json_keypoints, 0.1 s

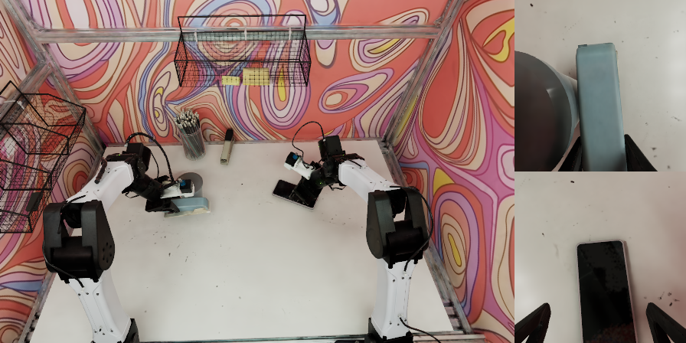R 476 -154 66, 30 49 -82, 85 -52 1, 92. L 403 241 83, 12 -44 -89, -99 -2 -13, 36. Camera -103 -13 864, 63 0 -78, -1 -100 -1
{"right": {"points": [439.4, -212.4, 164.3, 428.4, -124.7, 65.9, 523.5, -183.1, 66.4]}, "left": {"points": [388.0, 294.1, 190.0, 375.2, 240.4, 79.9, 430.7, 241.7, 87.0]}}

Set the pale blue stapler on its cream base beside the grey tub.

{"right": {"points": [446.3, -221.3, 153.8, 422.5, -138.2, 53.4, 522.3, -189.6, 49.9]}, "left": {"points": [371.9, 297.3, 182.6, 360.7, 247.0, 73.8, 380.7, 246.8, 73.6]}}
